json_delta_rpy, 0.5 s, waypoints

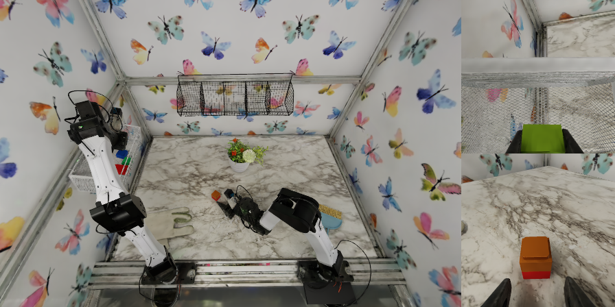R 301 100 30, 62 73 -29, 77 -64 0, 53. L 403 500 337, 57 21 -80, 1 -97 -25, 31. Camera -117 65 897, 63 -1 -78, -1 -100 0

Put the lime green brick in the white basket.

{"right": {"grip": 0.59}, "left": {"position": {"x": 5.8, "y": 3.4, "z": -12.6}, "rotation": {"roll": 1.0, "pitch": 2.0, "yaw": 0.2}, "grip": 0.51}}
